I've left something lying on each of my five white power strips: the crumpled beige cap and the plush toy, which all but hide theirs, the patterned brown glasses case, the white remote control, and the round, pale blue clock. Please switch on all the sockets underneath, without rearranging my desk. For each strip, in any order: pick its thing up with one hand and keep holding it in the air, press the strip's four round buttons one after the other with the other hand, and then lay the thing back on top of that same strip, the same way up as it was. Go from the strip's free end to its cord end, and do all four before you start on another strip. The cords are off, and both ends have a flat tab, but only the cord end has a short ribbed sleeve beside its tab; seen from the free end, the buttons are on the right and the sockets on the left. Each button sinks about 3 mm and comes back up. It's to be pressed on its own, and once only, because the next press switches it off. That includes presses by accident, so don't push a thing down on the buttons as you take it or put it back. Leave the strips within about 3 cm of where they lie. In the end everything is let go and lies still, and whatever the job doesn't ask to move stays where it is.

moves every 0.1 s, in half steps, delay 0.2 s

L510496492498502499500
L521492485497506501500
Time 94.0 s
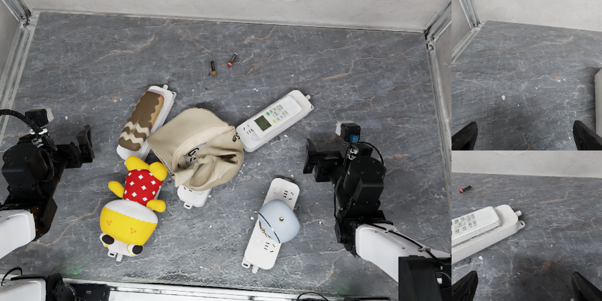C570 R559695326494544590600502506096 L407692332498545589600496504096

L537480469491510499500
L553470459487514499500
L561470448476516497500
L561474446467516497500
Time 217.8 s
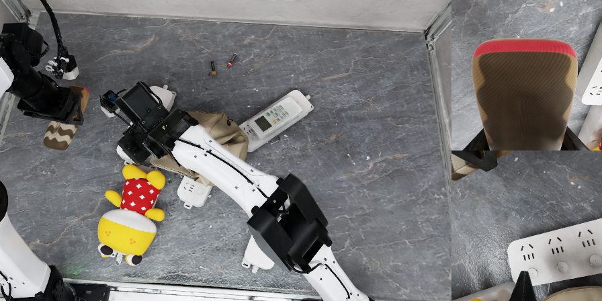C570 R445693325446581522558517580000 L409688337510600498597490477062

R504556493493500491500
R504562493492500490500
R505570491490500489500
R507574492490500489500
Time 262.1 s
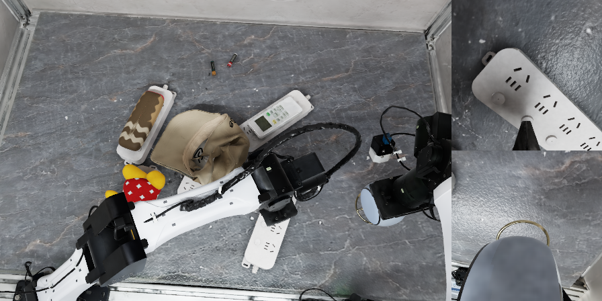C570 R578678285501600499597500523044 L525700290513599506537500407000

L494524499
L492524498
L490520497
L490516497
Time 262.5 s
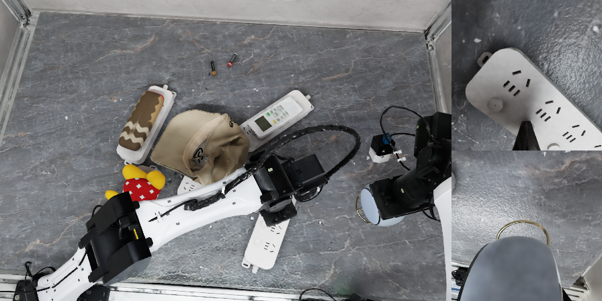C570 R578678285501600499597500523044 L525702290513599505537500407000

L490516497
L490514497
L490514497
L490512497
L492512498
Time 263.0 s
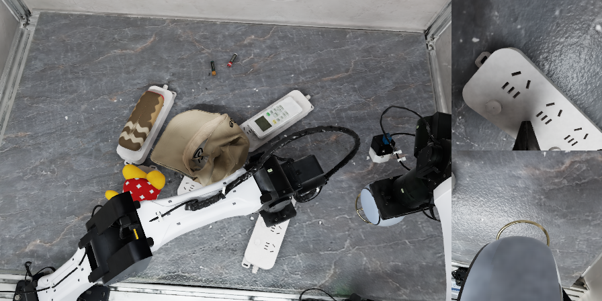C570 R578678285501600499597500523044 L525703290513599506537500407000

L492512498497500505500
L492512498499500506500
L491512499499500506500
L491512499499500506500
L492512498497500505500
L492512498497500505500
L492512498497500505500
L492510498
L494510499
L494510499
L494510499
L495510497
L495510497
L495510497
L494510499
L494510499
L494510499
L500472500502500497500
L504434500503500490500
L503416495506500487500
L502400489508502484500
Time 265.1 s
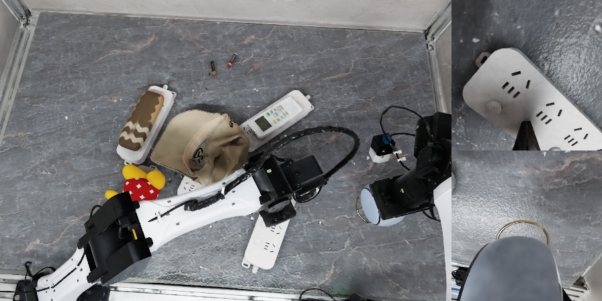C570 R578678285501600499597500523044 L525703290513599506536500407000

L495406466507506485500
L489408444506510487500
L494418445506510487500
L502428457505508484500
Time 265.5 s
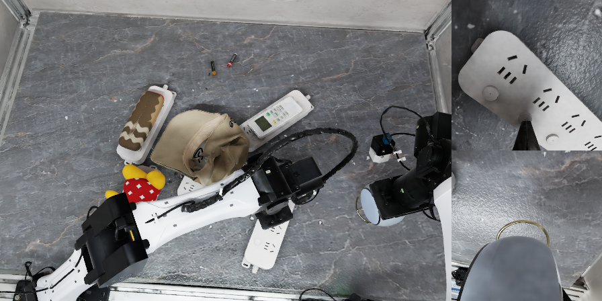C570 R578678285501600499597500523044 L522702287510599504535500406000

L509436482506504483500
L513436498506500483500
L519430507508500479500
L521426508509498477500
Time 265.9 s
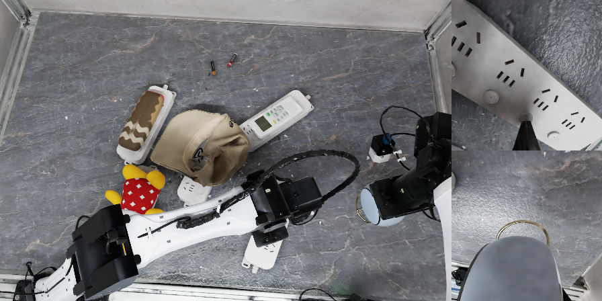C570 R578678285501600499597500523044 L519701279506600502530500405000

L521426508509498477500
L521426508506498478500
L521430508508498479500
L518442509506498483500
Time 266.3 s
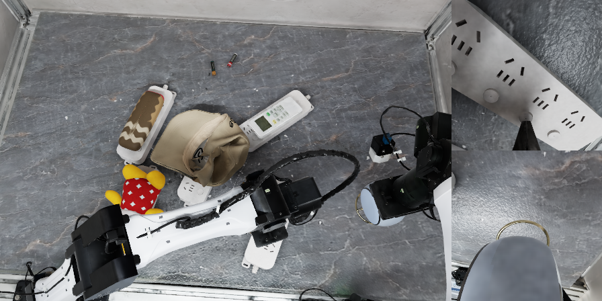C570 R578678285501600499597500523044 L519700279507600502530500405000

L515460507506498487500
L511480504502500492500
L508494502
L505500503
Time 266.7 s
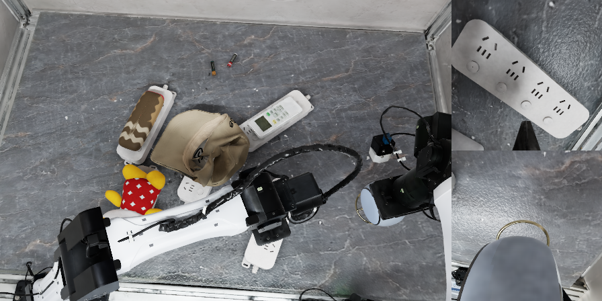C570 R578678285501600499597500523044 L521693280514599505530500405000

L503500502
hold
L500506500
L498506499
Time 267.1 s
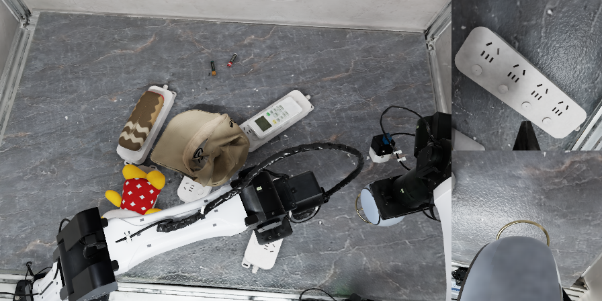C570 R578678285501600499597500523044 L522691280516599505530500405000

L498506499
L500506500
L498506499
L498506499
L500506500
L498520499500500504500
L497532498498500508500
L494546499497500510500
L492558498494498513500
L490562497493500515500
L489560496495500516500
L489554496496500514500
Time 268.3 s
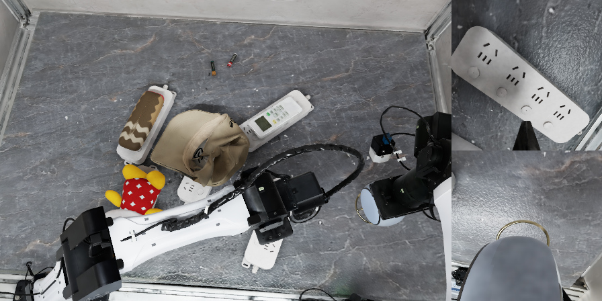C570 R578678285501600499597500523044 L522694281514599505530500405000

L489548496494500513500
L486544496496500511500
L486546496497500510500
L487538494498500508500
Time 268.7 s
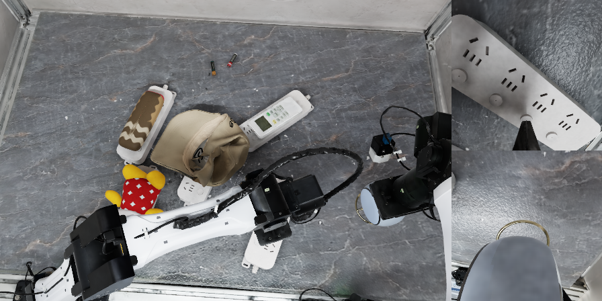C570 R578678285501600499597500523044 L522699280510599503530500405000

L485536493497500510500
L485530493497500510500
L486530496497500510500
L486530496497500510500
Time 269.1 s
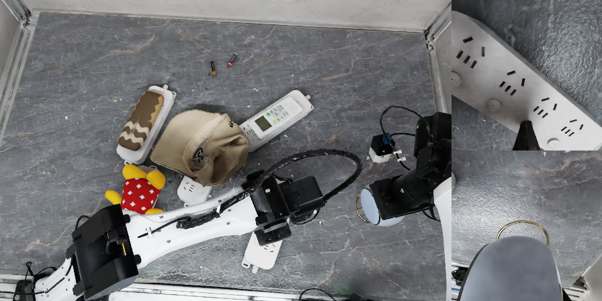C570 R578678285501600499597500523044 L522701280510599503530500405000

L486530496497500510500
L487526494498500508500
L489518496499500506500
L489516496499500506500
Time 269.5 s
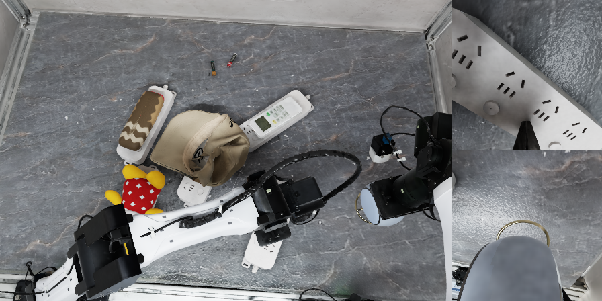C570 R578678285501600499597500523044 L522703280509600503530500405000

L489512496497500505500
L489512496497500505500
L489512496497500505500
L489512496499500506500
L489512496499500506500
L489512496
L489512496
L489512496
L489512496
L489512496
L495474497501500498500
L501438498503500490500
L501420494504500486500
L500404488506502483500
L490410466504506486500
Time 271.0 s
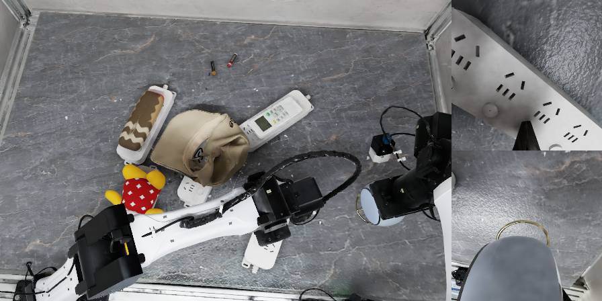C570 R578678285501600499597500523044 L521703280509600503530500405000

L484422441504512489500
L487442441502512492500
L494456452501510494500
L502458480503504490500
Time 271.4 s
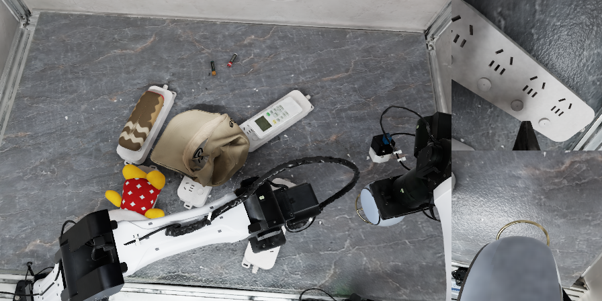C570 R578678285501600499597500523044 L517698273508600502526500403000

L506456494502500489500
L509452501503500488500
L512448503504500486500
L512448503504500486500
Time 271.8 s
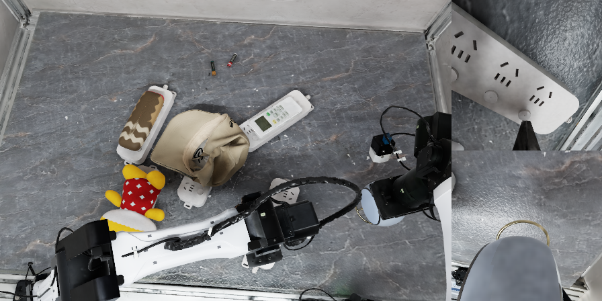C570 R578678285501600499597500523044 L516699270506600501523500403000

L511448504504500486500
L511450504504500486500
L511460502503500488500
L509476501502500492500
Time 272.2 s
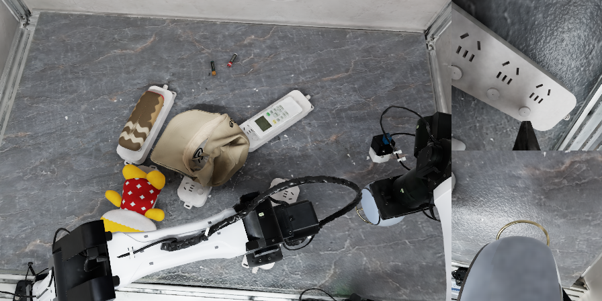C570 R578678285501600499597500523044 L517696270508600502523500403000

L508494502
L505502503
L505504503
L504504500
